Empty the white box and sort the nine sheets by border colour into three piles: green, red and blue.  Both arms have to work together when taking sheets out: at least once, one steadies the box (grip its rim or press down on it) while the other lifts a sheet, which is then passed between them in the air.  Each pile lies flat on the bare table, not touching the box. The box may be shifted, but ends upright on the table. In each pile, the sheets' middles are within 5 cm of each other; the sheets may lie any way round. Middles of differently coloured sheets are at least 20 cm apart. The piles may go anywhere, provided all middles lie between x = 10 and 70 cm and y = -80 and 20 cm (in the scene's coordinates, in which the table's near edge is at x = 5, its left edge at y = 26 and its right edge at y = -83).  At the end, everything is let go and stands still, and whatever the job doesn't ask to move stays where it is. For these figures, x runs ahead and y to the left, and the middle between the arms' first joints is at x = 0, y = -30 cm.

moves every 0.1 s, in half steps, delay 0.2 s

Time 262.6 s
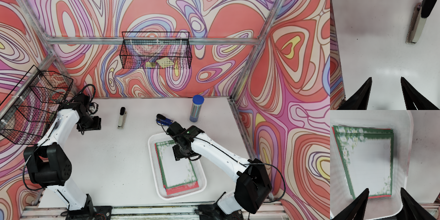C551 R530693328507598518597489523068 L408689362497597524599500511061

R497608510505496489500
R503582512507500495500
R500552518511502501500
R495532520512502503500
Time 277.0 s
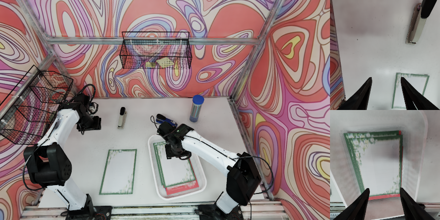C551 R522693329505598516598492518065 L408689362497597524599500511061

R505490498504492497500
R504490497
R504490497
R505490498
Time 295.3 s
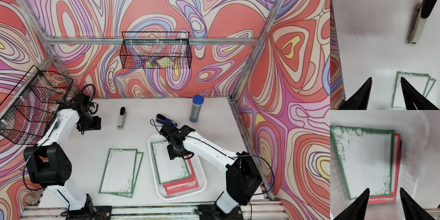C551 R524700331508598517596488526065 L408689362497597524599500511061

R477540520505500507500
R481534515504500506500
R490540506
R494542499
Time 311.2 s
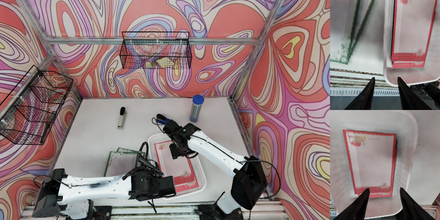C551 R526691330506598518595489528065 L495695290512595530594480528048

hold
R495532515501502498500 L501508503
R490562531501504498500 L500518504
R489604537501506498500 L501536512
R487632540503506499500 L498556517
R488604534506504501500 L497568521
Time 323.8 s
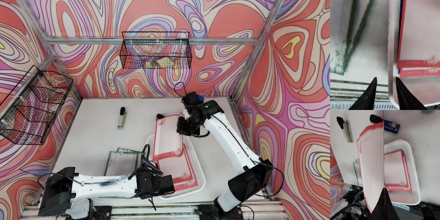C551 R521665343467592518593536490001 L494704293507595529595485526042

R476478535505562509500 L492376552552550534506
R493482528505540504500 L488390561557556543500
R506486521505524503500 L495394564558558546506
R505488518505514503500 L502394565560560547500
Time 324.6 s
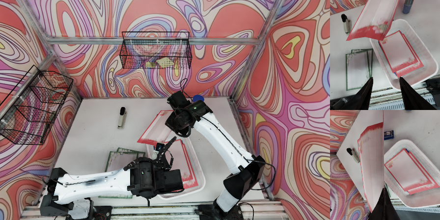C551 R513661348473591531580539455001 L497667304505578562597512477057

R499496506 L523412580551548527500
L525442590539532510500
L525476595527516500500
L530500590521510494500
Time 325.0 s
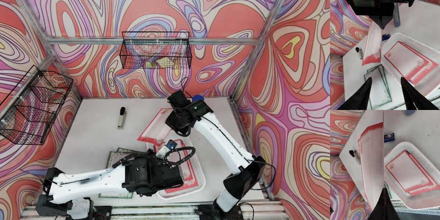C551 R513660349473590534579541455001 L499657313509565575581540456061

L536498569515508487500
L537496551511508486500
L536486531511506483500
L531486519508504484500
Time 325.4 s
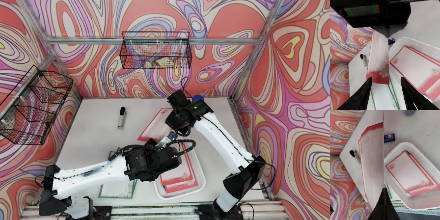C551 R513660349473590534579541455001 L499660326508561579576547456061

L525488512507504486500
L522490511506502487500
L519490511506500487500
L517490511504500487500
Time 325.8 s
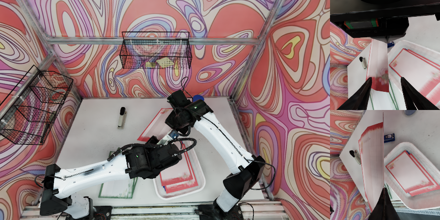C551 R513660349473590534579541455001 L501659328511559580576546455061

L515490510503500488500
L513492506503500490500
L510492503504500493500
L506494501
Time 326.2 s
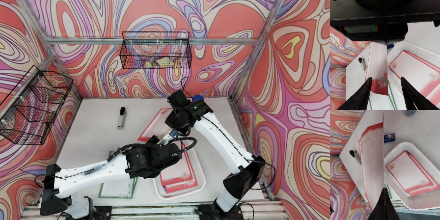C551 R513660349473590534579541455001 L502659328513558580577545455061

L502496501
hold
hold
hold
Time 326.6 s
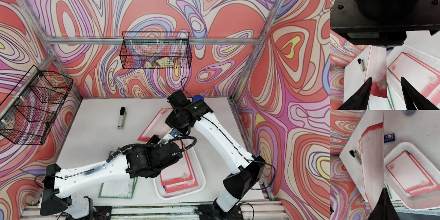C551 R513660349473590534579541455001 L503658329514557581579543456061

hold
L496498500500500500479
L493496501500500500479
L493496501500500500470
L495494502500500500481
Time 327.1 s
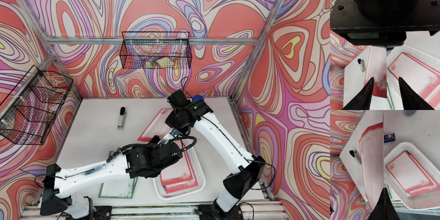C551 R513660349473590534579541455001 L503658329514557581579543456047

L495492502501500498490
L495492502
L495494502
L495492502
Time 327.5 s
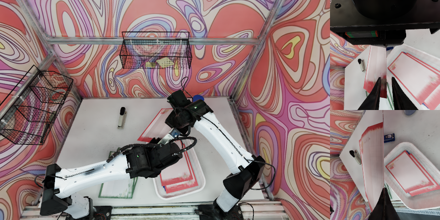C551 R513660349473590534579541455001 L503659329514557581578544455023

L495492502499500497484
L496490500499500497484
L498490499499500497493
L496492498
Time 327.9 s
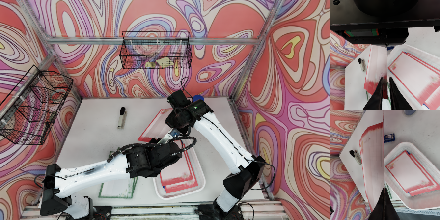C551 R513660349473590534579541455001 L503659329514557581578544455010

L496492500
L496492500
L497494501502500501496
L497494501
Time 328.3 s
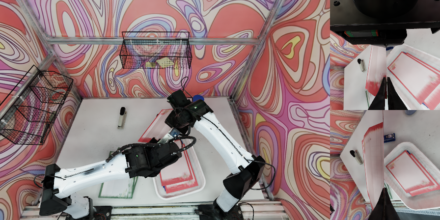C551 R513660349473590534579541455001 L503659329515558580578543455005

R504502497 L497496501
R504502497 L497496501
R504502497 L497496501
R504502497 L497496501
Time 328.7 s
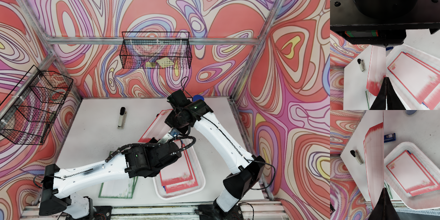C551 R513660349472590534579542455001 L503658329515558580578543455001

R504502497 L497496501
R504502497 L497496501
R504502497 L497496501
R504502497 L497496501
R503502499 L497496501
R504502497 L497496501
R503502499 L497496501
R503502499
R503502499
R504502500
R503502499
R504502500
R504502500499500497514
R504500500498500499510
R506496501498500499523
R505490503499500502515 L504500502
R522462509500498500530 L506502501500498496500
R541434516500496500522 L509504500498498495500
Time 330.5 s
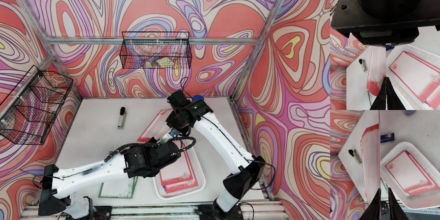C551 R514660348474591533580539456021 L501657329514557581577545455001

R543476499499476488518 L474512507495492496500
R531536468496456476508 L442516514495486496500
R516598439489438463508 L388522524495476497500
R510612429491432460500 L348518533497466496500
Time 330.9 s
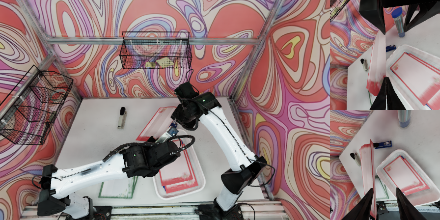C551 R521654351478591534584536459051 L500656330512556582579545458001

R500598440499428466506 L335522533496462498500
R497586452506428470505 L338532532495464502500
R494582462509430473507 L345546531493466505500
R492584465510432476500 L345554531490468506500
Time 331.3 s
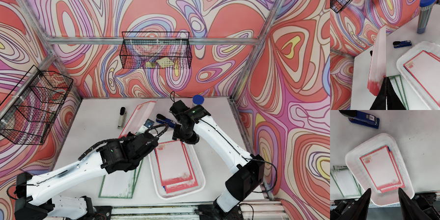C551 R526676337496599515599506487060 L474655336498554584587542475001

R490562480510446485500 L351554532491470505500
R486540493511460492500 L358552535491474500500
R479510507513478504500 L366554537492476498500
R477498511511488510500 L372556540492480498500
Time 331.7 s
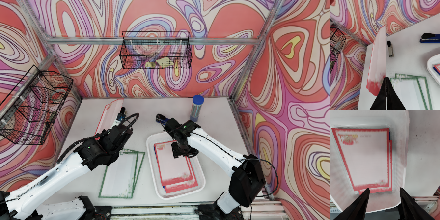C551 R529691328510599512597487521065 L443658342474554580590544500001

R478490509509496513500 L374558543492482498500
R479488507506498514500 L376556549493484496500
R479490506506500514500 L376554553495486496500
R480490504506500514500 L378554558496486494500
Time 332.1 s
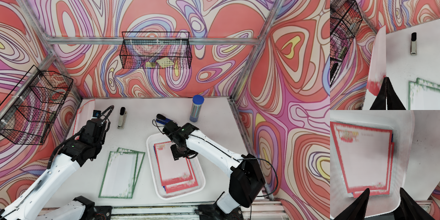C551 R529693329512598515595484528065 L414664346455554571587545521001

R483492503505502513500 L414582558496494494500
R485496499500502509500 L449608555496502494500
R488502497 L512622553498510495500
R493504496 L558618555501514494500
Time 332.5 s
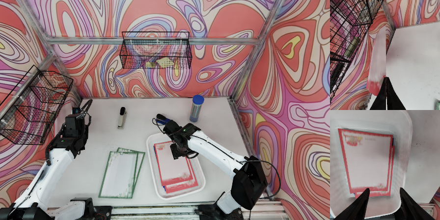C551 R528691330508598519595487528065 L390670350442555560581545537001

R496502498 L589604559505514494500
L605594558508510493500
L596598549508504493500
L584604539507500495500
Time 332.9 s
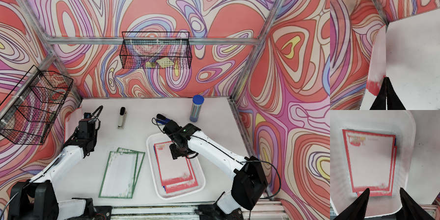C551 R527691329506598518595489528065 L397687356445557561583546531001

L570614530505498494500
L564620524505498494500
L553604519505498494500
L545588513505498494500
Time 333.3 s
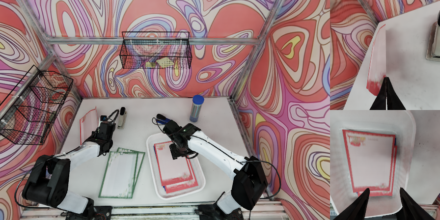C551 R526691329506598518596489527065 L410701363446557562583546531001

L528556507505500494500
L517538502503500495500
L511528496
L512530495497504496500
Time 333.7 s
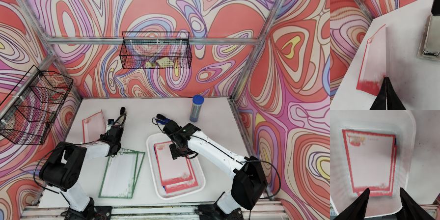C551 R526691329506598518596489527065 L416711366445555563583545533001

L512532493495504497500
L512534493493504496500
L510534489493504496500
L507526490493504496500
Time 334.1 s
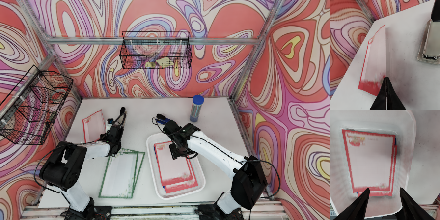C551 R526691329506598518596489527065 L416711366445554563583543535001

L505516494495504497500
L506506501
L505504503
L504502502
